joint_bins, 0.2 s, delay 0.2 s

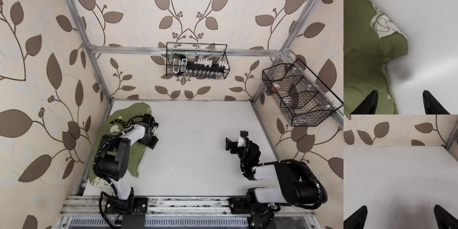R joints 3 79 8 53 3 0, 332 -292 91, 95 1 -32, 1 -100 0, 93. L joints -15 97 59 -39 1 12, 326 220 45, 21 -6 -98, -44 -90 -4, 63. Camera -152 99 890, 64 -2 -76, 0 -100 2

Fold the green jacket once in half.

128 128 128 128 128 128 255 128 129 125 132 128 128 174
